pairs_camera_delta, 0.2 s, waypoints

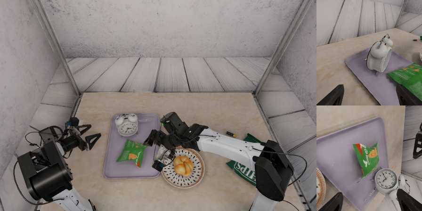R -22 183 817, -64 38 66, -72 -59 -37, 82. L -306 121 890, 69 -38 62, 72 42 -55, 80. Camera 879, 0 -66 -75

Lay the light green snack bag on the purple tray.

R: position x=+3 y=-6 z=-6 rotation rx=+0.3 ry=-0.1 rz=+0.5 grip=+1 | L: position x=+0 y=+0 z=+0 rotation rx=+0.1 ry=+0.1 rz=+0.0 grip=+1
